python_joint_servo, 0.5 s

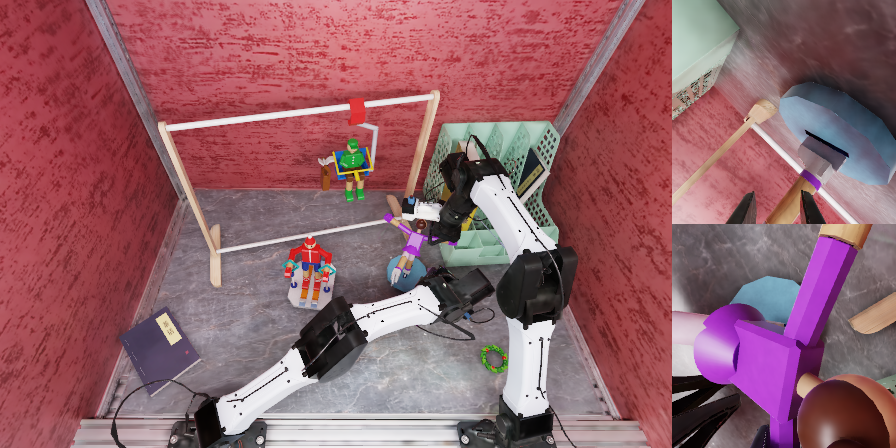R joints 11 125 125 -85 -13 -62, 426 -189 168, 5 21 -98, 95 -30 -2, 14. L joints -65 150 134 -44 -47 76, 363 -184 89, 80 -1 -60, -47 61 -64, 26. Camera -119 73 890, 63 -1 -77, 0 -100 2
right.servo_j([0.184, 2.183, 2.184, -1.479, -0.219, -1.077])
right.gripper.move(0.014)
left.servo_j([-1.129, 2.614, 2.344, -0.771, -0.812, 1.334])
left.gripper.move(0.026)

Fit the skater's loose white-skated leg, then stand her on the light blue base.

right.servo_j([0.181, 2.170, 2.139, -1.437, -0.217, -1.079])
right.gripper.move(0.000)
